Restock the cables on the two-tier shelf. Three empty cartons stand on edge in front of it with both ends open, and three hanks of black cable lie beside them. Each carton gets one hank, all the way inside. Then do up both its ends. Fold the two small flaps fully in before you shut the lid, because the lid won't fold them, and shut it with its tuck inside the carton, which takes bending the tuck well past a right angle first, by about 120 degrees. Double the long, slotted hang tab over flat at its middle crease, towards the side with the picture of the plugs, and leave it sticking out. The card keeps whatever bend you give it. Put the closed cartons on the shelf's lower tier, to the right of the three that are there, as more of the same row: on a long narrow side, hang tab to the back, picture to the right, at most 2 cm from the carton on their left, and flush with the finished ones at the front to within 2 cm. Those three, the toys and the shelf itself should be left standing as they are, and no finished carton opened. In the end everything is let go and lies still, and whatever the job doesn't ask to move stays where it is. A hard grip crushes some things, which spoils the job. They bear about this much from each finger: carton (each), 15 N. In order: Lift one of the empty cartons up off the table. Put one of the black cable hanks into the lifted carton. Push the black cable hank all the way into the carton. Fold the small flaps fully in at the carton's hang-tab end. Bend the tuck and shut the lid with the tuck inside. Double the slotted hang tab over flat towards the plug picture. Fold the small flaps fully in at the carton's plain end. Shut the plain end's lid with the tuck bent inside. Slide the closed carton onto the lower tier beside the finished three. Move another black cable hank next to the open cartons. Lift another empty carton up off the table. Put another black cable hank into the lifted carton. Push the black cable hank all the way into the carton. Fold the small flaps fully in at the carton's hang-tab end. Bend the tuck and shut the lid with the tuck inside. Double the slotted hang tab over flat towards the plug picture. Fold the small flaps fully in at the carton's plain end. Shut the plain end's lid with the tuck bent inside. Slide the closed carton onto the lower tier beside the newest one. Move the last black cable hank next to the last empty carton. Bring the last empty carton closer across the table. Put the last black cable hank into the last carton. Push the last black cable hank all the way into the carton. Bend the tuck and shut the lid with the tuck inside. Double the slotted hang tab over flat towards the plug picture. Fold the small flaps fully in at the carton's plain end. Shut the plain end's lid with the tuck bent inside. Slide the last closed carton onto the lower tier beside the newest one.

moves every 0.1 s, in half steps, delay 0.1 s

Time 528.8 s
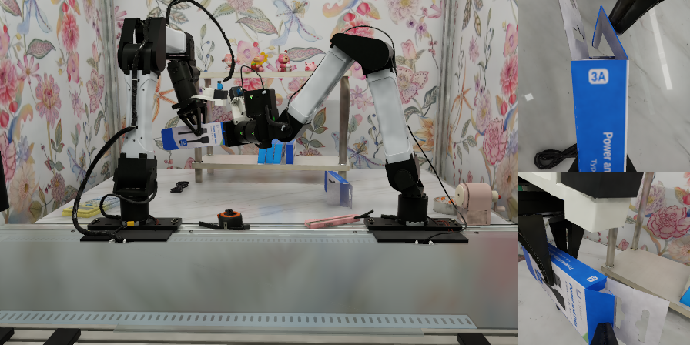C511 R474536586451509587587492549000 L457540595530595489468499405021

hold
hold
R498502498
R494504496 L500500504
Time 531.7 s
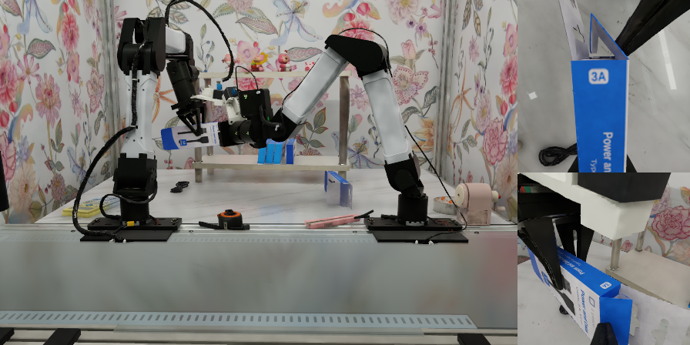C511 R470536588450509586586492550000 L457540597531595491468501405021

R490504504 L500500494
R490504504 L500500494
R492504504 L502500492
R494504502 L504500492
R496502502 L506500492
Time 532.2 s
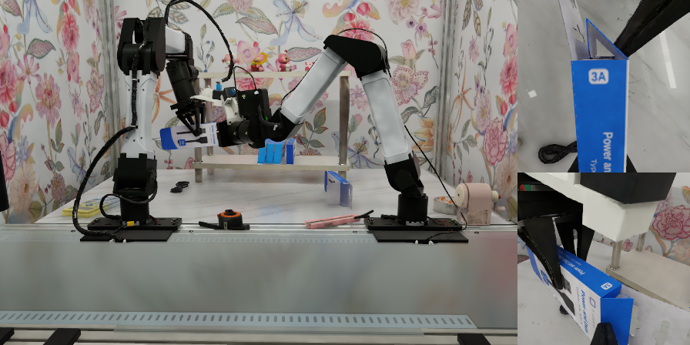C511 R469537588450510586586491550000 L456541597530595491469501405021

L506498492
L508498492
L508498492
L508498492
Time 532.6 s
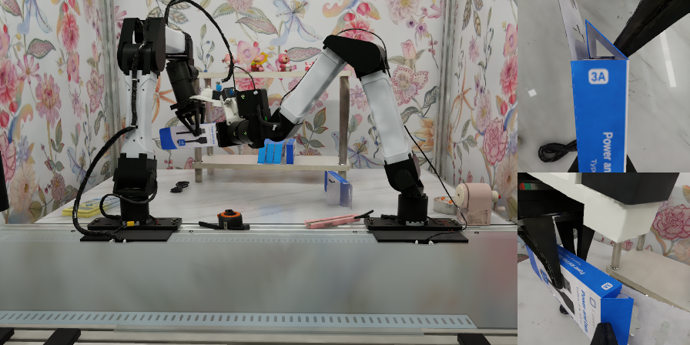C511 R469537588451510586586491550000 L456541597529595491469501405021

R516496491500498502500 L508498492
R531494481500496504500 L508498492
R551492478500486504500 L508498492
R567486479500478504500 L508498496
R568468491500472510500 L500500508
R560458497503470514500 L495502516508500502500
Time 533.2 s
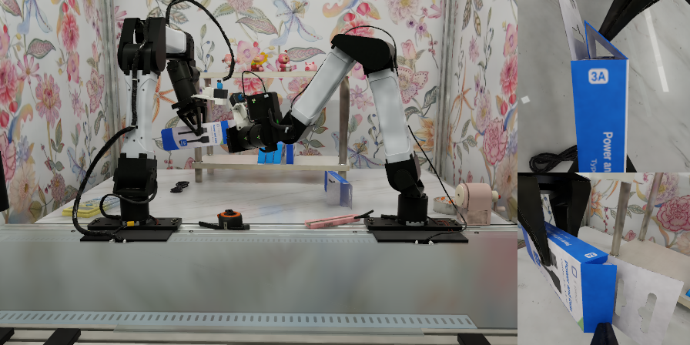C511 R476541586446515583582490556000 L458540594531594486468497405021

R549462510503472512500 L493504518508500504500
R541474520502474508500 L493504516508500504500
R526480533504484506500 L493502516508500504500
R514484535506492504500 L495502512506500504500
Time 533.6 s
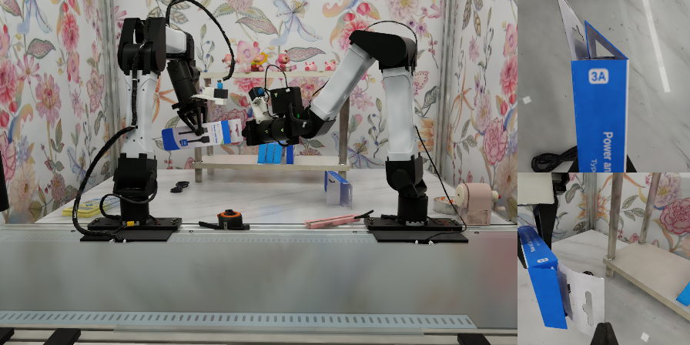C511 R485538591438514577578495563000 L458540594531594487468498405021

R495486520506496504500 L494502508
R485486513506498502500 L496502506
R478484499506500504500 L496500502
R477484489508502504500
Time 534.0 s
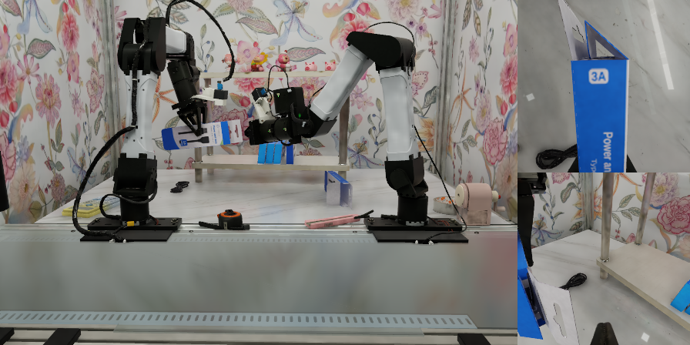C511 R485538597438514577577495563000 L457540596530595489467500405021

R481486473506504502500
R488486464506506502500
R496482464508514502500
R498482464508518502500
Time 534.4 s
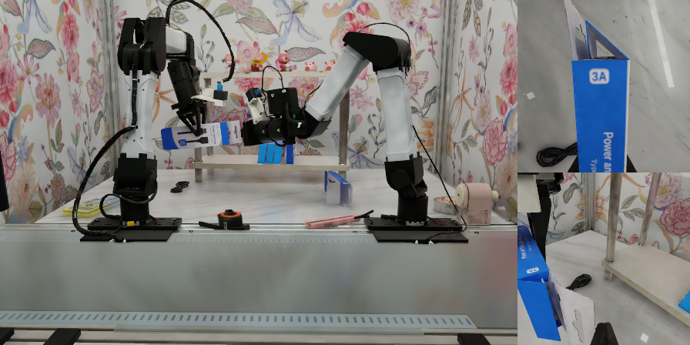C511 R482538593440513579579494561000 L457541596529595490467500406021

R491484468506518502500 L504498498
R485486479506520502500 L504498498
R484488495506522502500 L504498498
R484496503504522502500 L504498500
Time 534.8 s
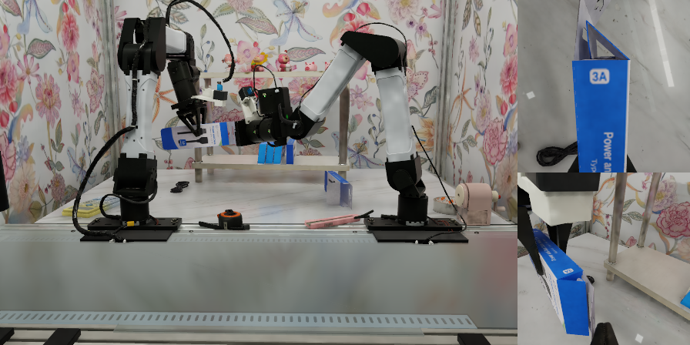C511 R477537588445511583582492556000 L457541596529595490467500406021

R488500505502518500500
R486498503502512502500 L504498498
R488498499
R488498497
